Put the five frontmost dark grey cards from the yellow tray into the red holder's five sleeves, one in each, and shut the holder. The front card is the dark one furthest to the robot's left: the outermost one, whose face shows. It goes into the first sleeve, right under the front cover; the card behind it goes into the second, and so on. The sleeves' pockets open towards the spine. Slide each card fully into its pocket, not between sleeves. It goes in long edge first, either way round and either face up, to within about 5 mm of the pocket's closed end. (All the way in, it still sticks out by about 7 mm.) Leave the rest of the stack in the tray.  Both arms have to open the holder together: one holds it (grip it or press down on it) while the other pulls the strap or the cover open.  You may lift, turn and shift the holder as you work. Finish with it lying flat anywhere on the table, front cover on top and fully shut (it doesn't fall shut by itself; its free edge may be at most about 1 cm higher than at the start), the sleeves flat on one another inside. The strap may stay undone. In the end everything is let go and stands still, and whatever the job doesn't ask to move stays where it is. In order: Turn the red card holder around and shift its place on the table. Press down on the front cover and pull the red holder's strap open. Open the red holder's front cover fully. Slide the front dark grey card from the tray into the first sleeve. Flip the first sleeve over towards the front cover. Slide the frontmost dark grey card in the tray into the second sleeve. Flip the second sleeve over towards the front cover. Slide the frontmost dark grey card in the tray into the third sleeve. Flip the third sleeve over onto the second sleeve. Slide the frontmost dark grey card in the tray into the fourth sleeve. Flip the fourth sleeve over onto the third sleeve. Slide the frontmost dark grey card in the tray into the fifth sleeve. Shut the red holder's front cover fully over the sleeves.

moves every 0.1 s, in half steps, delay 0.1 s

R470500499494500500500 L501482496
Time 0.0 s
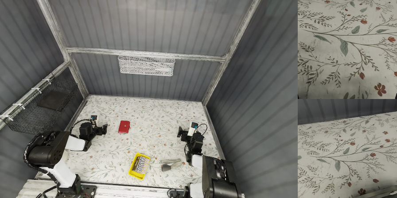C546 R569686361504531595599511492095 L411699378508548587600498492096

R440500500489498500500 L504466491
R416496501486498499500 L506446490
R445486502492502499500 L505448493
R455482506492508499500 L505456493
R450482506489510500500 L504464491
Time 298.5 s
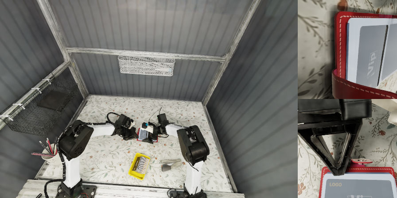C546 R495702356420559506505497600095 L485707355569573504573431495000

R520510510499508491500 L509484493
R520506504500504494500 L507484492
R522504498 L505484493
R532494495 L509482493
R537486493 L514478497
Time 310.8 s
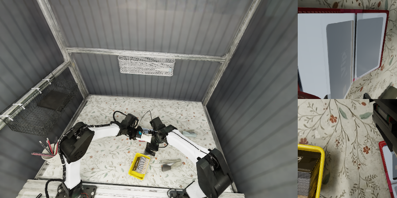C546 R500688327454588504517504598095 L497700353568573507573432500033

R487520445494520472500 L526456506504498495500
R482520437494518472500 L524458505504498495500
R483518440495516474500 L514470503
R492516456496518477500 L501480503
R499512476498516482500 L499482504
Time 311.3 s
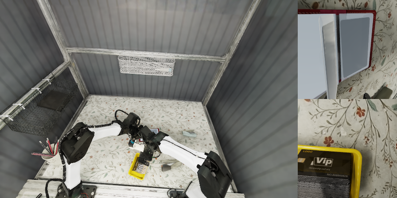C546 R496690314467594503524505597095 L500697353568573507573432501033

R499510480500514485500 L500480504
R496508483499510487500 L502480505506500496500
R492508482501508487500 L502480505506500496500
R491508486500506489500 L502480505506500496500
R489506489500506489500 L502480505506500496500
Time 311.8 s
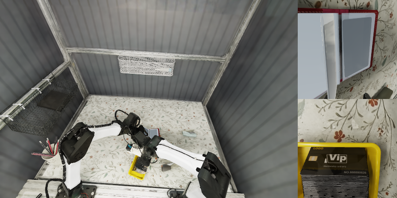C546 R495691308475597504530504595095 L500697353568573507573432501033

R488506491500506489500 L503482503
R486506492500504489500 L501488503
R486508492499504491500 L501496503
R490506498501502492500
R492506503500502494500
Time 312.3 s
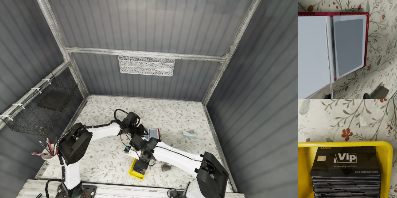C546 R494691305479598503532504595095 L500694354569572509572431500033

R491504505 L501504498
R491504507 L499506497
R491504507 L499506497
R491504507 L497506497
R491504505 L497506497
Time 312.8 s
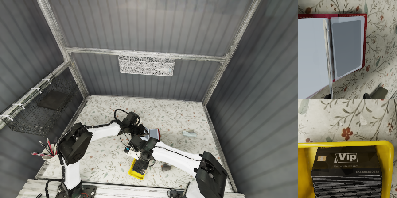C546 R494692305480598503533503594095 L501694354569571510572430499033

R496502500 L497506497
L499504497
L498504499
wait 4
R493506502 L513494499
R488512502 L529486498
R482518502502500501495 L540482501
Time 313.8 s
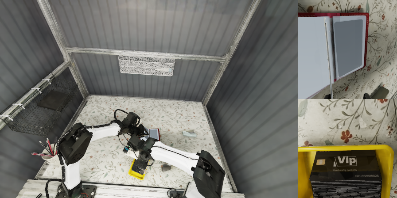C546 R493692305482598503533503594095 L501694354569572509572431499033

R479518505503500503495 L552478503
R477516508 L552494505
R481518510 L548514504491496505500
R484520509 L544532502489494506500
R484520507 L544536502491494507500
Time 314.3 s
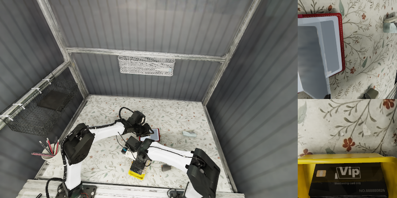C546 R490696306482598503533503595091 L511690354571570510570429495033

R488514504 L540540501491494505500
R492510503 L539540505494496504500
R495506502 L528530507495496502500
R497506501 L519518512496494499500
R499506502 L515506512499494497500
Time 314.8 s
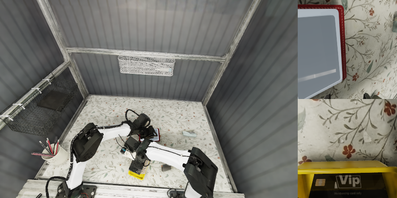C546 R488697306481598504533503595091 L516696352568573508573432498033

R499506502 L513502511
R500506500 L511504511
R503506499 L510504508
R505508498 L510506508
R505506498 L507504505
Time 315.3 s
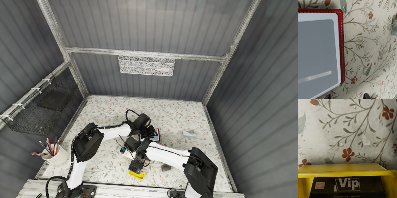C546 R488697307480598505533502595091 L517696353569572509572431499033

R505504498 L506502502
hold
hold
hold
hold
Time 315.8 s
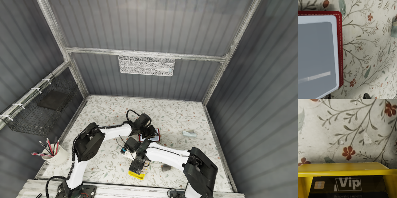C546 R488698306481598504533502595091 L518696354569572509572431500033

hold
L478494500499502502476
L457486500499502502476
R502500501 L439480497499502502488
R503500499 L421472493
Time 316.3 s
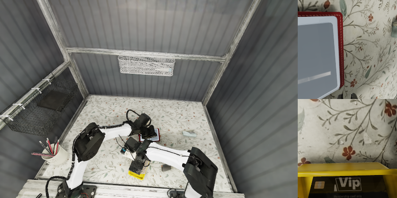C546 R488698306481598504533502595091 L517697354569572509572431500009

L418462491
L421458488501506498500
L427474484501508498500
L433490480498508499500
L440500478498508499500
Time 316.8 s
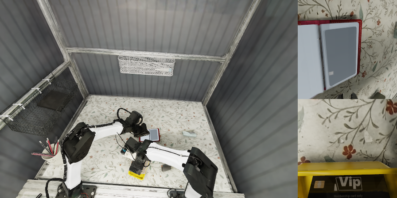C546 R489698306481598504533503594091 L503694356568572511573431501009

L452498479498508499500
L462492483501506498500
L469486486501506496500
L471486486501506496500
L472488489502506494500
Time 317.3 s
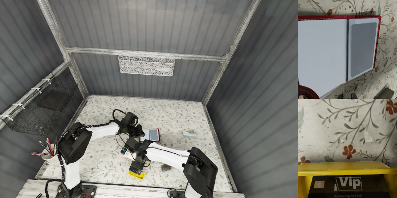C546 R489698306481598504533503594091 L496697355567574509574433502009

L472488489502506494500
L473488487502506494500
L481482488504506495500
L487480489504504495500
L492478488504504495500
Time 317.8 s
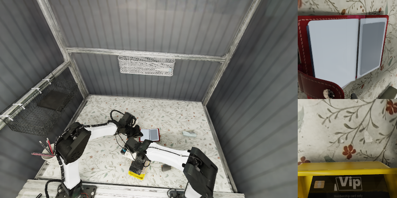C546 R489698306481598504533503594091 L493698354567574509574432502009

L490480487502504494500
L490482487501504496500
L490482487
L493482491
L493490495
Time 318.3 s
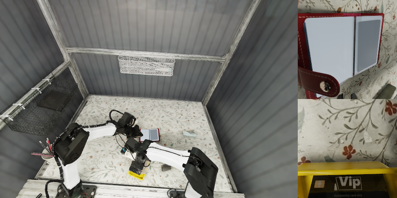C546 R489698306481598504533502595091 L492696354569572509573431500009

L493502495
L496508494
L496508494
L500506496
L499504497
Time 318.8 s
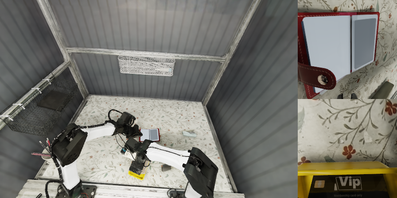C546 R489698306481598504533502595091 L492695353569572509572430499009

L499504497
hold
hold
hold
R500500500500500500495
R500502500500500500495
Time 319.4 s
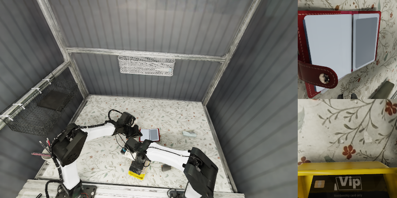C546 R489698306481598504533502595090 L492695353569572508572431500009

R500502500500500500495
R500500500500500500495
R500502500500500500495
R500502500500500500495
R500502500500500500508
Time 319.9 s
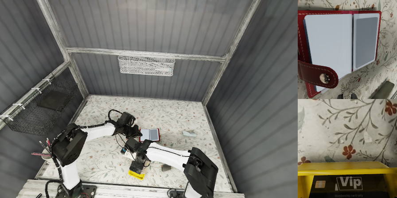C546 R489698306481598504533502594085 L492695353569572508572431500009

hold
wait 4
R505488498
R512476496
R517462494
R521454491
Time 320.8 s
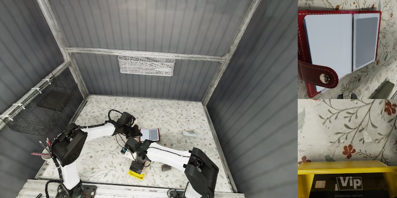C546 R489697306480598505533502594085 L492695353569572508572431500009

R516464493
R510476497
R504484501
R501484503
R501484503
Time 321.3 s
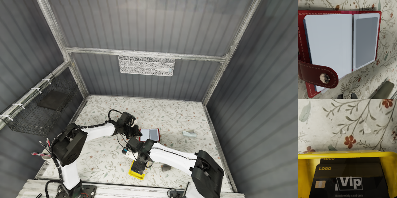C546 R491694305480598504533502594085 L492695353569572508572431500009

R501484503
R501486503
R499492502
R499494502
R497496501
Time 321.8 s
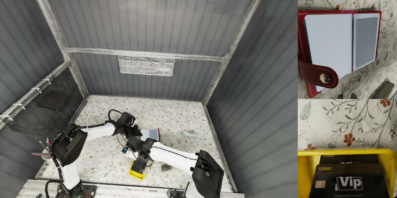C546 R491692305481598504533502595085 L492695353569572508572431500009

R497496501
hold
hold
hold
hold
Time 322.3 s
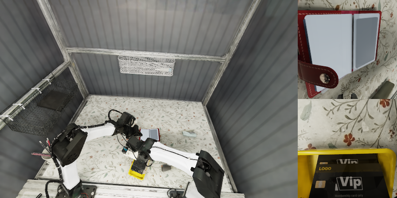C546 R491692305481598504532502595085 L492695353569572508572431500009

hold
R503484499 L500500504513510499500
R508466497 L500498506525520497500
R513452499 L501496509536530495508
R519450501 L502488516545536494508
R530474527500496506500 L503482519546536492509
R540496550499490514500 L503480519547536490505
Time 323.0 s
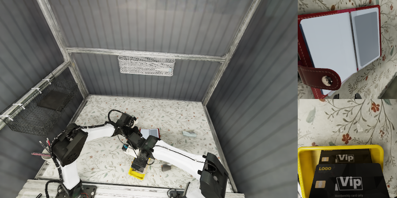C546 R492684306478597506533501595085 L491697353569571509572433482017

R536510551498488516500 L505480515538532491500
R528522550499480523500 L505480515538530491505
R517524550500474528500 L505478515539530489505
R512522552501474530500 L506480513536530491500
R511518560504476534500 L504482512536530491505
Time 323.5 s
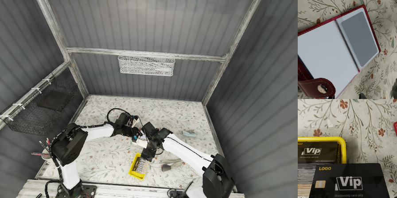C546 R502684320468594507531503595085 L491696354572568511565437458025

R508522561503472536500 L505480515539530489505
R507528554499472534500 L505482515536528491500
R508532557498472533500 L505482515538530491505
R505530558499472536500 L505482515538530491505
R501520556501472537500 L506486513536530491500
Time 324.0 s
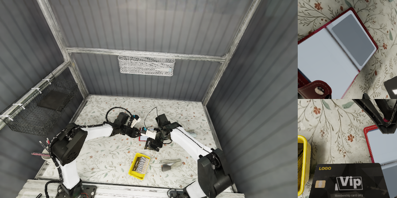C546 R509687334452587507523505597085 L491694355576564511556445438032

R502512565504474538500 L506488513536530491505
R503508570507474542500 L505490510536532491505
R503508563505476541500 L505488510535530492500
R506516562503474542500 L505486510538532491505
R504518560502472544500 L506484513540534490505
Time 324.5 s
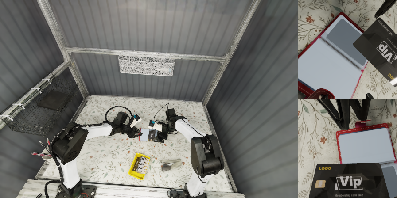C546 R514691350436577505512504599085 L490694356578561510544457421038

R499516540500476539500 L506484511536530491500
R490530513497480535500 L506484513539532489505
R481540495495480535500 L507478516543534489505
R472554489494482536500 L508476518547538489507
R471566491494484536500 L507474520550540487505
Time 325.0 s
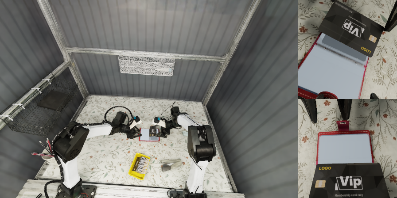C546 R516696360424565500501501600085 L490694357581558508529472408047

R478548489495488528500 L510472519541532488500
R484530485493492523500 L509476516541534488505
R488514482493496517500 L508482514543536489505
R488512480490498515500 L504498512534530490500
R489514479489498513500 L501510509523520492500
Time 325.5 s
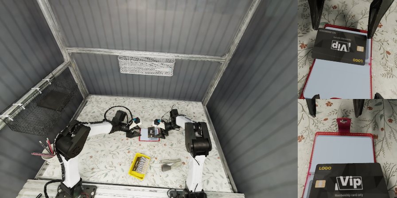C546 R514701362419559498496497600085 L490694358583555505511494401055

R492516477487498512500 L502512507514512492500
R493516480486498509500 L502510507510510491500
R495514485489500506500 L502508505507508492500
R498508488492500503500 L499510504506506491500
R498500493 L499512502505506493500
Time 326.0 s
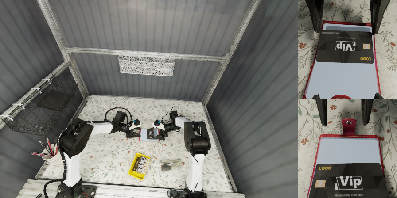C546 R513703359416554495495501600085 L489698359584554504505499400055

L497512501503506493500
L499512502503504493500
L499508502503504493500
L500502500503504493500
L501496503503504493500
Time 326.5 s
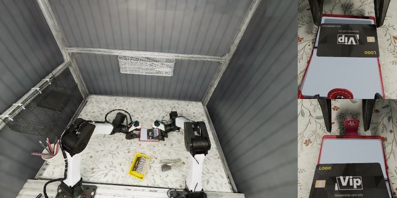C546 R513703358416554494495502600085 L489701359584554504505500400055

L501494503503504493500
L501494503502504494500
L502494501502504494500
L502496501501504496500
L502496501
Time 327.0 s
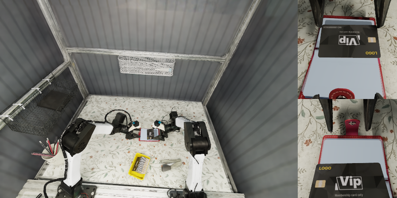C546 R513703358416554494495502600085 L489701359585552504504501400055

hold
L501496503
L501496503
L501496503
R501504503503502499500 L500504506500502500500
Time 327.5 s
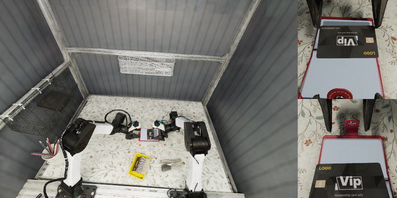C546 R513703358416554494495503600085 L489701359586552503503501400055

R503508503503506499500 L498510510
R504512506504508500500 L497514512500504500500
R506516502505508498500 L498516510500506500500
R505508504505506498500 L500516506
R504502506507504498500 L500516500
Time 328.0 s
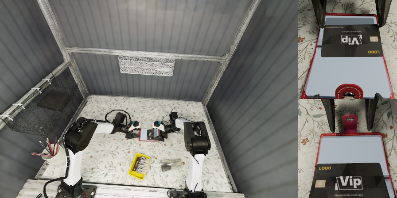C546 R513705358415553496498503600085 L489703361586551502501502400055

R505498504505504498500 L500512496
R506498502505502498500 L501512498
R504498500505502498500 L501514498
R504498500505502498500 L501512498
R504498500 L501518498
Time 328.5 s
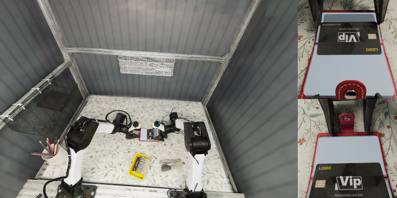C546 R513705359415553498499502600085 L489705361586550501500502400055

R504496500 L499524497
R504496501 L499524497
L497524497498496506500
L497524497497496507500
L497524497496496509500
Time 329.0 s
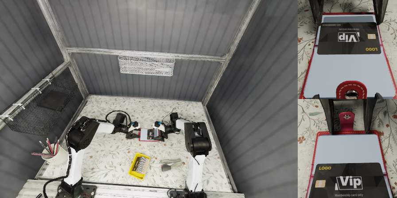C546 R513705359416554499500501600085 L489705361588548500498503400055

L497524497496496509500
L497524497496496509500
L496524499496496509500
L494524500497494507500
L494522500497494507500
L494522498497496507500
L494520498497496507500
L494520498497496507500
L494520498497496507500
L494520498497496507500
L494520498497496507500
L494520498497496507500
L494520498497496507500
L494520498497496507500
R500502500 L494520498497496507500
R500504500 L494520498497496507500
R500506500 L494520498497496507500
R500506500 L494520500497496507500
R500506500 L494520498497496507500
R500506500 L494520498497496507500
R500506500 L494520498497496507500
R500506500 L494520498497496507500
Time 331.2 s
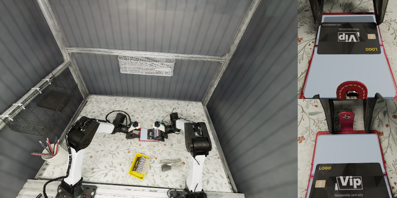C546 R513705359416554500500500600085 L489705361588548500498503400055

R500506500 L494520498497496507500
R500506500 L494520498497496507500
R500504500 L494520498497496507500
R498506499 L494520498497496507500
R498506499 L494520498497496507500
R498504499 L494520498497496507500
R499506497 L494520498497496507500
R499506497 L494520498497496507500
R499504497 L494520498497496507500
R499504497 L494520498497496507500
R499504497 L494520498497496507500
R499506497 L494520498497496507500
R499508497 L494520498497496507500
R501506498 L494520498497496507500
R501506498 L494520498497496507500
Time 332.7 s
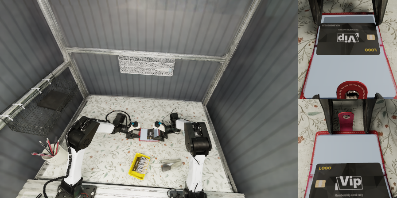C546 R513705359416554500500500600085 L489705361588548500498503400055

R501506498 L494520498497496507500
R501506498 L494520498497496507500
R503506499 L494520498497496507500
R503506499 L494520498497496507500
R501504498 L494520498497496507500
R501504498 L494520498497496507500
R503504499 L494520498497496507500
R503504499 L494520498497496507500
R503504499 L494520498497496507500
L494520498497496507500
L494520498497496507500
L494520498497496507500
L494520498497496507500
L494520498497496507500
L494520498497496507500
R503504499 L494520498497496507500
R503504499 L494520498497496507500
L494520498497496507500
L494520498497496507500
L494520498497496507500
L494520498497496507500
L494520498497496507500
L494520498497496507500
L494520498497496507500
L494520498497496507500
L494520498497496507500
L494520498497496507500
L494520498497496507500
L494520498497496507500
L494520498497496507500
L494520498497496507500
R496498500 L494520498497496507500
R491500501 L494520498497496507500
R488500502 L494520498497496507500
R486500503 L494520498497496507500
R483500504 L494520498497496507500
R480500503 L494520498497496507500
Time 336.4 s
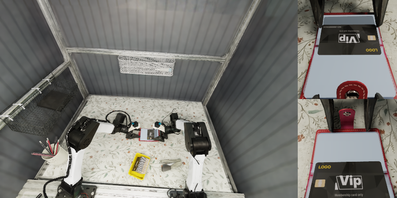C546 R513706359416554499500501600085 L489705361588548500498503400055

R480500501 L494520498497496507500
R482500502 L494520498497496507500
R485498500 L494520498497496507500
R487498501 L494520498497496507500
R487498499 L494520498497496507500
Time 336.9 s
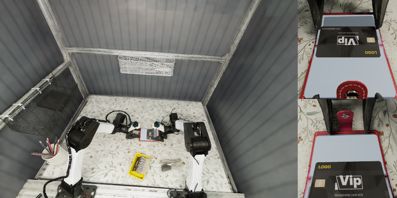C546 R512706359416554500500501600085 L489705361588548500498503400055

R487498499 L494520498497496507500
R489498500 L494520498497496507500
R494498500 L494520498497496507500
L494520498497496507500
L494520498497496507500
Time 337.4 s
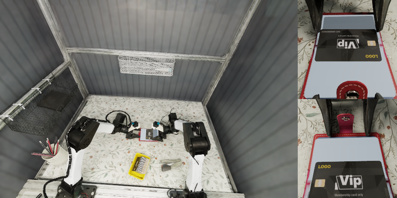C546 R511706359416554500500501600085 L489705361588548500498503400055

L494520498497496507500
L494520498497496507500
L494520498497496507500
R503494499500498494500 L494520498497496507500
R504490500501498487500 L494520498497496507500
R505486498498498482500 L494520498497496507500
R507484498498498478500 L494520498497496507500
R513482499498500482500 L494520498497496507500
R520478499500500489500 L494520498497496507500
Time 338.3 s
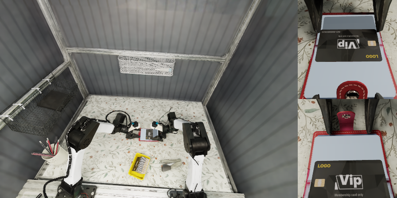C546 R511706359420560499499501600085 L489705361588548500498503400055

R520478499 L494520498497496507500
R516478502 L494520498497496507500
R512478503 L494520498497496507500
R511482504 L494520498497496507500
R511484504 L494520498497496507500
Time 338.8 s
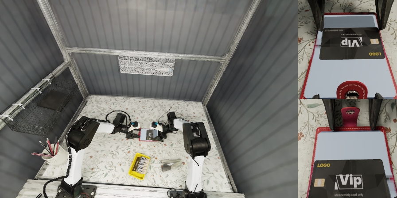C546 R512706358422563498498502600085 L489705361588548500498503400055

R509488506 L494520498497496507500
R508490507 L494520498497496507500
R508494507 L494520498497496507500
R508496507 L494520498497496507500
R508496507 L494520498497496507500
R508496507 L494520498497496507500
R508496507 L494520498497496507500
R508496507 L494520498497496507500
R508496507 L494520498497496507500
R506496507 L494520498497496507500
R504496506 L494520498497496507500
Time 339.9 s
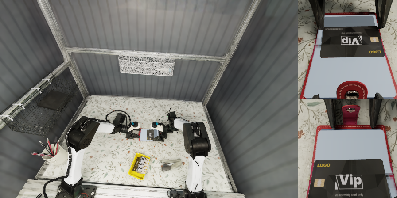C546 R513706358422563498498501600085 L489705361588548500498503400055

R502496505 L494520498497496507500
R499496502 L494520498497496507500
R497496501 L494520498497496507500
R496498500 L494520498497496507500
R496498500 L494520498497496507500
R496498500 L494520498497496507500
R496496500 L494520498497496507500
R496498500 L494520498497496507500
R496498500 L494520498497496507500
R496498500 L494520498497496507500
R497494501500500496500 L494520498497496507500
R497492501500500489500 L494520498497496507500
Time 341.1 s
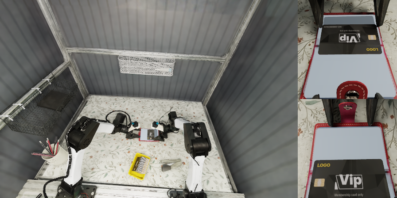C546 R514706359423563499499501600085 L489705361588548500498503400055

R499490504500500485500 L494520498497496507500
R496488500499500480500 L494520498497496507500
R494486498500498478500 L494520498497496507500
R497484497501498477500 L494520498497496507500
R500482496501500477500 L494520498497496507500
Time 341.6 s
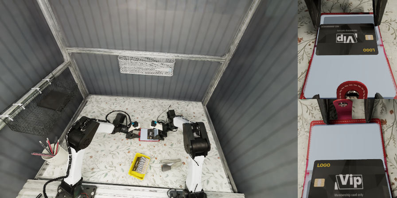C546 R514706360428570498500503600085 L489705361588548500498503400055

R500480496503500475500 L494520498497496507500
R500484496504500480500 L494520498497496507500
R501486496503500486500 L494520498497496507500
R501488496503500493500 L494520498497496507500
R501488496502498494500 L494520498497496507500
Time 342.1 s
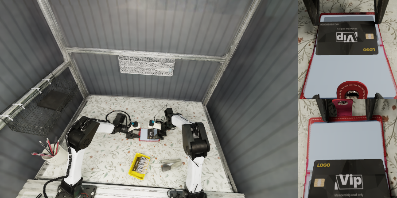C546 R514705360436577497500504600085 L489705361588548500498503400055

R501488496 L494520498497496507500
R501488496 L494520498497496507500
R496486499 L494520498497496507500
R496486500 L494520498497496507500
R495488502 L494520498497496507500
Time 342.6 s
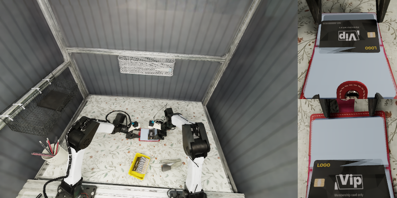C546 R514704359438579497500505600085 L489705361588548500498503400055

R497492503 L494520498497496507500
R499496504 L494520498497496507500
R499498504 L494520498497496507500
R499498504 L494520498497496507500
R499498504 L494520498497496507500
L494520498497496507500
L494520498497496507500
